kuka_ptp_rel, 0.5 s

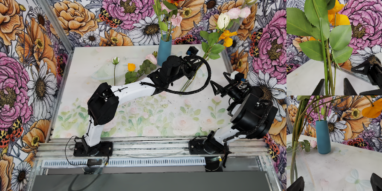R joints -41 88 20 66 -73 0, 318 -368 185, 85 53 0, 53 -85 -1, 95. L joints -57 117 93 22 2 -1, 335 -232 310, 51 -86 -3, -86 -51 0, 28. Camera -160 22 888, 48 1 -88, -1 -100 -2

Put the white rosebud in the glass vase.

R: GRIP(94.3)
L: PTP_REL {A1 0.94, A2 -15.78, A3 -15.55, A4 -3.55, A5 -1.05, A6 -1.50}
L: GRIP(28.4)
